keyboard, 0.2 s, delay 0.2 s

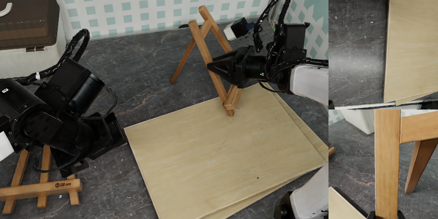R 127 555 548, -85 32 41, 48 18 86, 18. L -121 547 295, 28 93 24, 86 -35 38, 88. Camera 728, 0 81 59, 100 0 0

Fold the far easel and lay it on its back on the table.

R> x18
